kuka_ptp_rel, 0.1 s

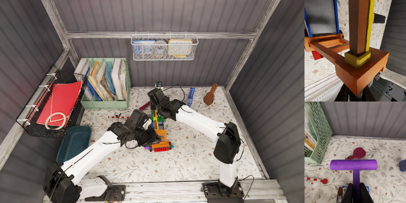R joints 46 114 104 -31 33 26, 438 21 237, 82 8 -56, 8 -100 -2, 9. L joints -39 73 61 -43 28 -53, 198 34 203, 7 -70 -71, 7 -71 70, 17. Camera -107 67 894, 63 -1 -78, -2 -100 0

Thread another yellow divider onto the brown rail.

R: GRIP(0.0)
L: GRIP(0.0)
